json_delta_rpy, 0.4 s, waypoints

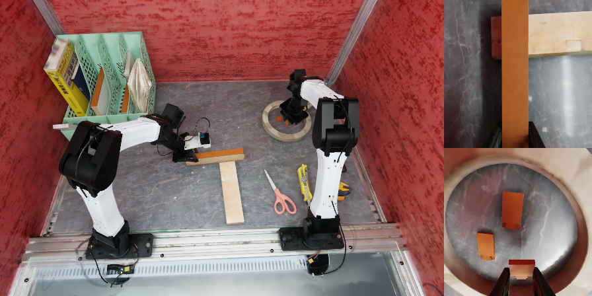R 466 -314 42, 16 -1 -99, -82 -55 -13, 20. L 302 70 51, 0 -54 -84, -100 -1 1, 22. Camera -164 -1 848, 53 -3 -85, -4 -100 1

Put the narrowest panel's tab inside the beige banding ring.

{"right": {"position": {"x": 3.1, "y": -3.2, "z": -11.2}, "rotation": {"roll": 0.4, "pitch": -0.3, "yaw": 0.3}, "grip": 0.19}, "left": {"grip": 0.00}}
